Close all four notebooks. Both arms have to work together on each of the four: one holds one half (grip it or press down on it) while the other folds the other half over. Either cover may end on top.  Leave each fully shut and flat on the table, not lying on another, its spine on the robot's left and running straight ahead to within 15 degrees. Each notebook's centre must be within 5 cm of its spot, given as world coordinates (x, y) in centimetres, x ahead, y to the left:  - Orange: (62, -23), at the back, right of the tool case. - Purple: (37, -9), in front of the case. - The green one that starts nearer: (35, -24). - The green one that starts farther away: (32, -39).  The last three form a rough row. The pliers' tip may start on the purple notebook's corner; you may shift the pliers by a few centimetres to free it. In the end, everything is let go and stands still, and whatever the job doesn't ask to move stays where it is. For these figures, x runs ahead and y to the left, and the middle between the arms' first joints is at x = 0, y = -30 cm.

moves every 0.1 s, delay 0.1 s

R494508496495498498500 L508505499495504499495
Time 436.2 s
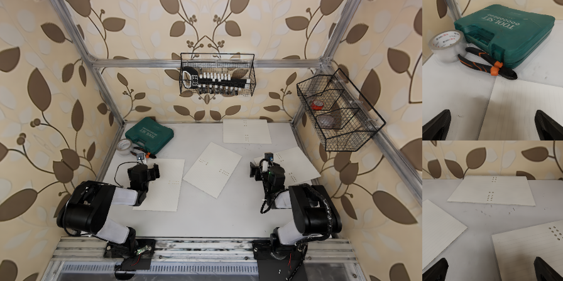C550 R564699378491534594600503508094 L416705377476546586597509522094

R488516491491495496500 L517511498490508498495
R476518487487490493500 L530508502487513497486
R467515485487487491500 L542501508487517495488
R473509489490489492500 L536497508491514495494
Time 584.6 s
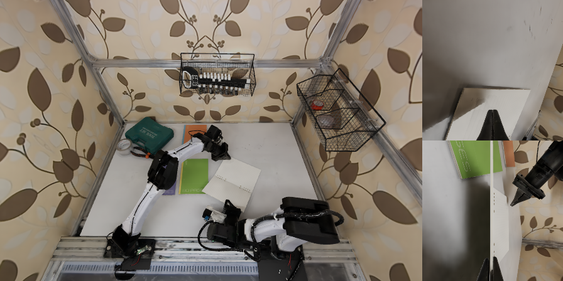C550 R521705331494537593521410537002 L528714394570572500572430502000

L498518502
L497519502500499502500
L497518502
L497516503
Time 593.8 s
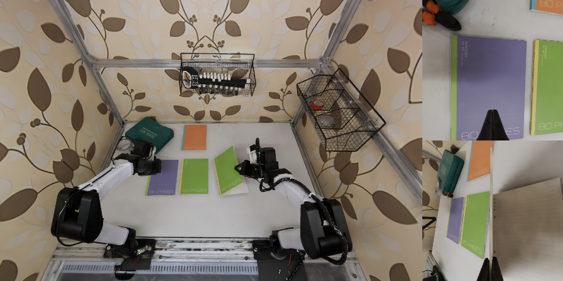C550 R531691364436559549572569510002 L434699367513590541599484504000

R494508493502510499499 L474451518530504500500
R494509492502508499499 L474451519530504500500
R495508492503504498499 L474451519531505501500
R496508493503501497499 L473451519532506502500
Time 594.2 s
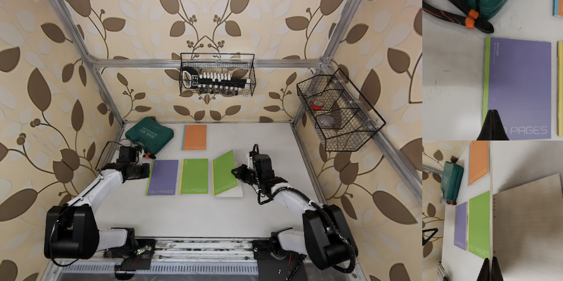C550 R527693361438556555566575499002 L421698363506587549599490506000

R496507493503499497499 L475451519532506503500
R498506494504496497499 L475451520532507503500
R500506494505495497499 L474451521532507504500
R501506494505493497499 L471452520532507505500
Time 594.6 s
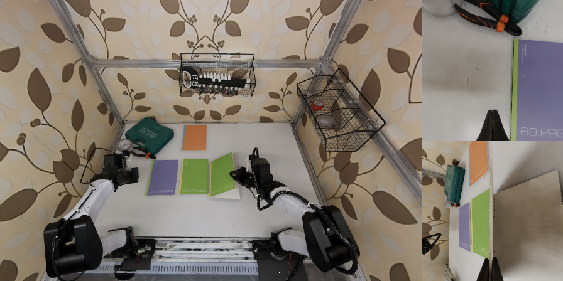C550 R525695359437554556562578495002 L407699360499583556599495509000

R503508494505493497514 L471454518530505506500
R505509495505493498505 L472455517529505507500
R507511496504495497505 L484455520526505506500
R507514496503495495500 L494454523524506504500
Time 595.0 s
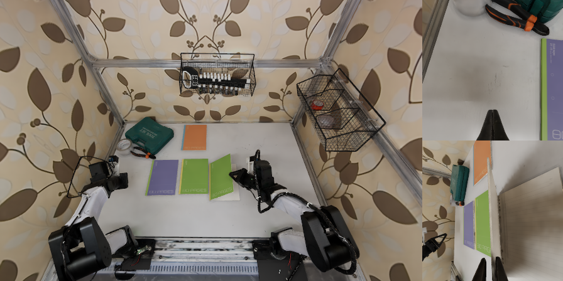C550 R525695358433549556557582496007 L395701355492579560599499514000

R506515496503495493517 L503452528523507504500
R506515496504494492515 L504451528523507503500
R509521496504494491517 L505451528523507503500
R512526496504494491510 L504451528523507503500
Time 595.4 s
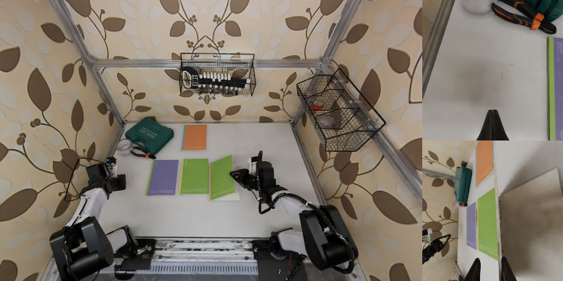C550 R526695359431546556554584497024 L394701355491579561599500515000

R517535495503494490510 L505452528523507503500
R520539493502493489506 L504452528523507503500
R515530493503493489500 L504455526521506502500
R515522493503493490500 L503464522517505502500
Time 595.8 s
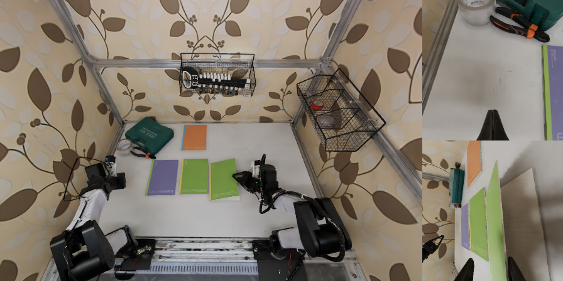C550 R531703358433548556554584492037 L394697357491574566599500513000

R516517492504492490500 L502474518512504501500
R514517492503493490500 L500481513508503501500
R513514491502493490500 L499487508505501501500
R511511490501492490500 L499494504
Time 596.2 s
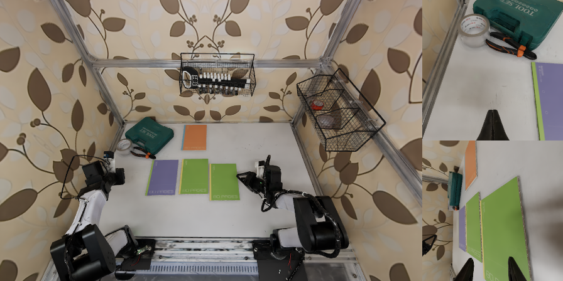C550 R536704359433547558554584494037 L395690361494566575600500509000

R512509490501493490500
R512505492502493490500
R508504493503493490500 L499502499
R507503494502492490500 L499502499
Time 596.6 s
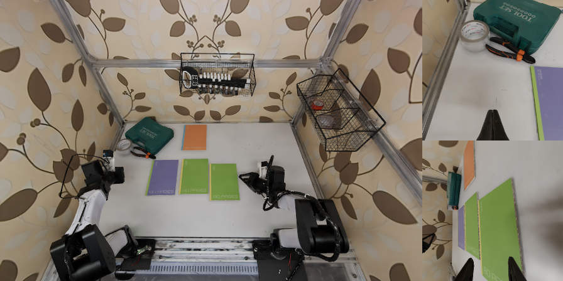C550 R539704358433548557554584493037 L394689362494565576600500509000

R507503494502493490500
R508502495502493491500
R507503494502493491500
R505505493501493491500
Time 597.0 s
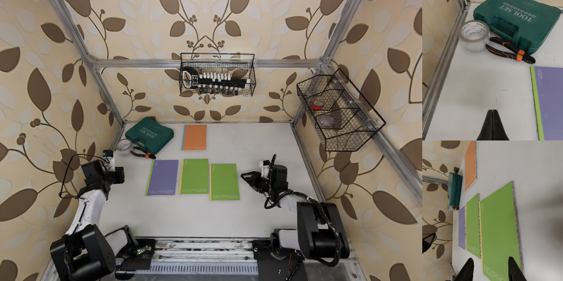C550 R541702359433548558554584494037 L394689362494565576600500509000

R502506493502493491500
R501507494502493491500
R502507494502493491500
R502507495502493491500
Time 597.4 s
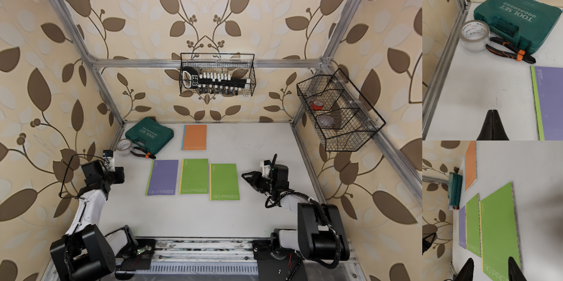C550 R542702358433548557554584494037 L394689362493565576600500509000

R502507495502493491500
R501507495502494491500
R501508494502494492500
R501507495502495494500
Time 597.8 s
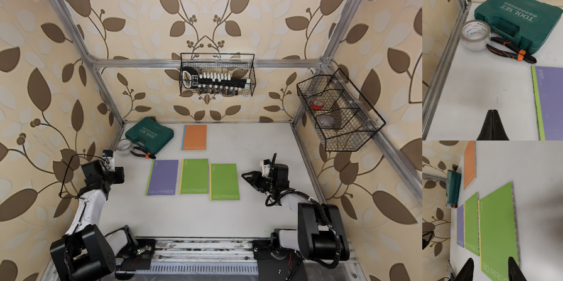C550 R542702358433550555557582495037 L394689362493565576600500509000

R501505497502496495500
R501502499503497496500
R501501500502498497500
hold
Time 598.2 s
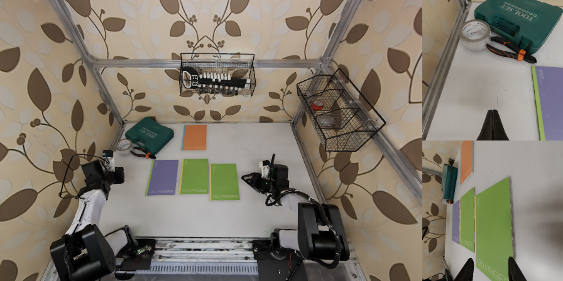C550 R542703357433552553560580498037 L394689362493565575600500509000

R505505498498501495500
R510510495495503491500
R516508495495504484500
R520505495497504479500
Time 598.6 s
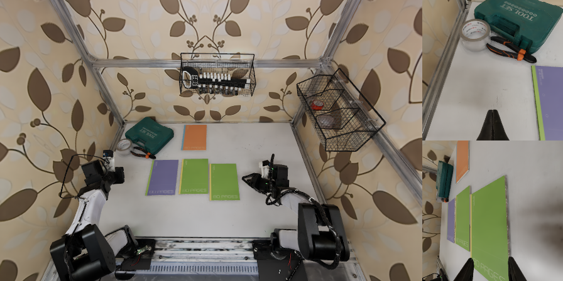C550 R543705356436556553565576497037 L394689362493565575600500509000

R523499498499503476500
R524498498500502475500
R523498498500502475500
R522497498500502475500
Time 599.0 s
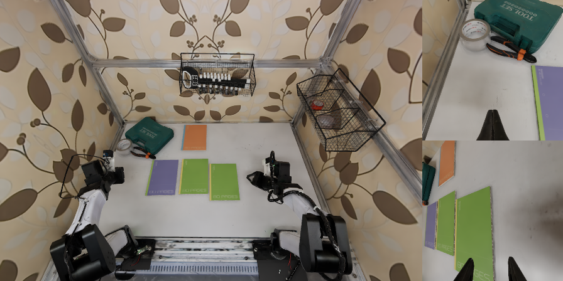C550 R550702357452567556580560496037 L394689362493565575600500509000

R520495499501501475500
R520492501502501476500
R519491501502501477500
R519490502503501478500
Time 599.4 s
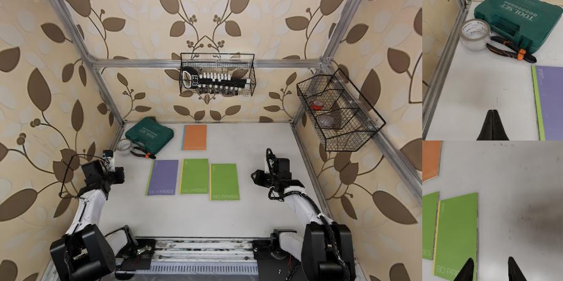C550 R556699358468575558591540498037 L394689362493565575600500509000

R518490502503502478500
R517490502503502478500
R516490502503502479500
R517489502503502480500
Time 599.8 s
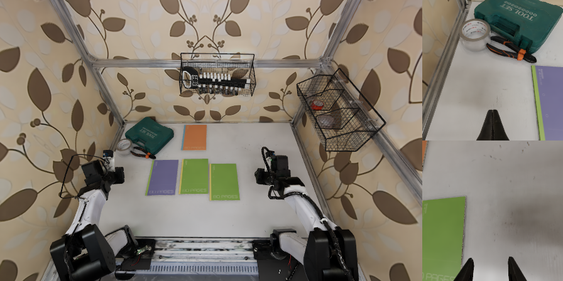C550 R560696359483577561598521501037 L394689362493565575600500509000

R516491501502502483500
R514493501502502485500
R509495500502502490500
R505497500501502494500
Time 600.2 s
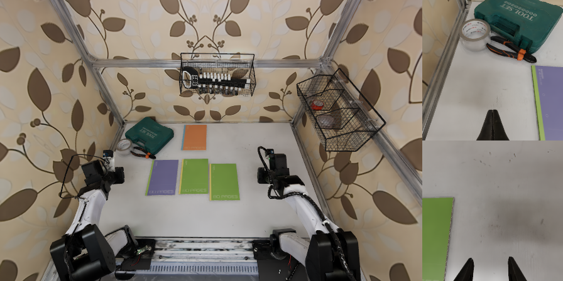C550 R563694360496578562600505501037 L394689362493565575600500509000

R503497500501502497500
R501497501
R500497501
R500497502
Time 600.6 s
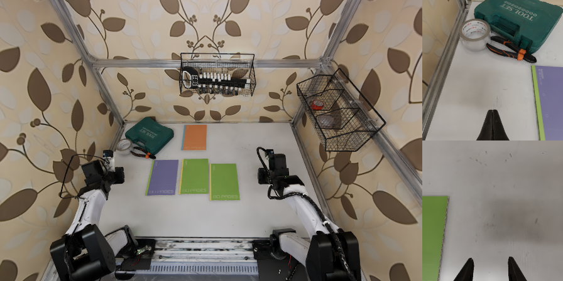C550 R565694359499578562600501501037 L394689362493565575600500509000

R500497501
R500497501
R500498501
hold
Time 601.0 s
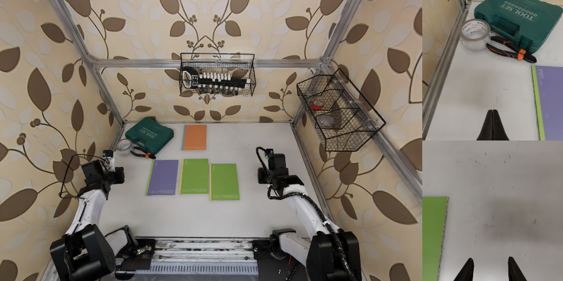C550 R565693360500578563600500501037 L394689362493565575600500509000

hold
hold
hold
hold
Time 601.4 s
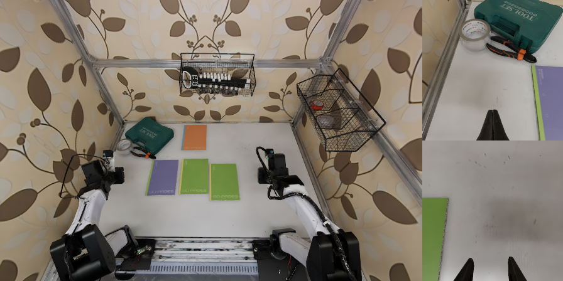C550 R565693360500578563600500500037 L394689362493565575600500509000

hold
hold
hold
hold
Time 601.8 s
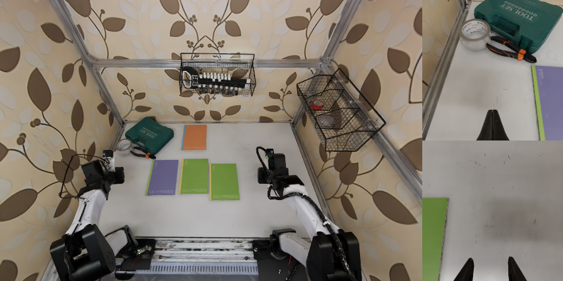C550 R565693360500578563600501500037 L394689362493565575600500509000

hold
hold
hold
hold
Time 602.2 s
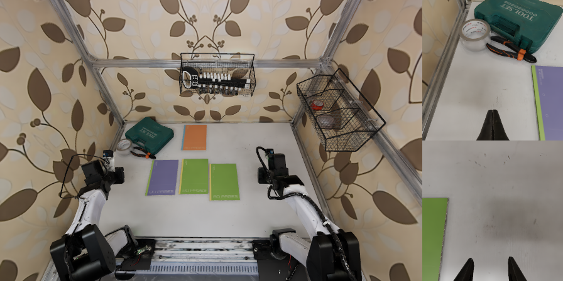C550 R565693360500578563600501500037 L394689362493565575600500509000

done
